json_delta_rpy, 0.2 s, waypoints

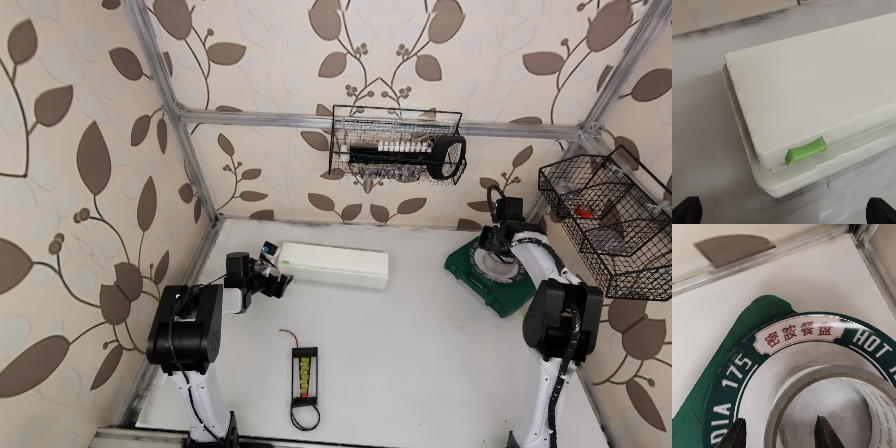R 567 -384 123, 55 -23 -81, -40 -92 -1, 36. L 465 272 62, 75 -38 -55, -45 -89 1, 91. Camera -107 63 872, 70 4 -72, 6 -100 1

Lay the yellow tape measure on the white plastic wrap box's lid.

{"right": {"position": {"x": -0.4, "y": 4.2, "z": -19.1}, "rotation": {"roll": -0.4, "pitch": 1.5, "yaw": -0.1}, "grip": 0.41}, "left": {"rotation": {"roll": 0.0, "pitch": -0.1, "yaw": 0.0}, "grip": 1.00}}
